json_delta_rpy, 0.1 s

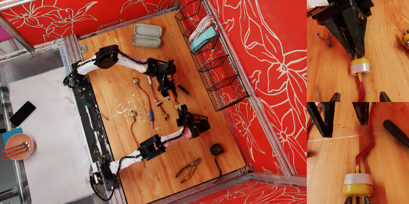R 506 -108 29, -3 87 -50, 100 2 -2, 14. L 488 -21 66, 21 -81 -55, -90 5 -42, 43. Camera 246 -350 1400, 9 24 -97, 94 -33 1

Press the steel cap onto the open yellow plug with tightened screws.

{"right": {"rotation": {"roll": 0.1, "pitch": -0.1, "yaw": 0.1}, "grip": 0.29}, "left": {"position": {"x": 1.9, "y": 1.3, "z": 7.1}, "rotation": {"roll": -0.2, "pitch": 0.4, "yaw": 0.5}}}
